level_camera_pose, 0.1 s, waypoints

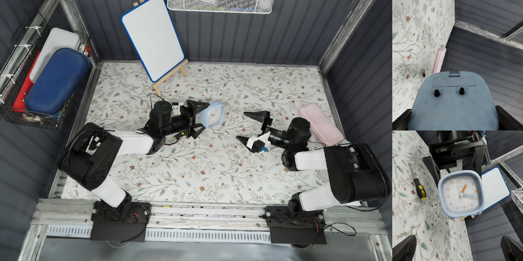R 176 725 444, -90 7 43, 16 -87 47, 93. L 40 722 487, 87 20 45, 4 -93 35, 88. Camera 885, 1 86 51, 100 -1 0
R544681361410507543516413547093 L510680372587520545504407535088

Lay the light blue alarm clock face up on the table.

R540680360408499540514406531093 L510681372587521545504407535047
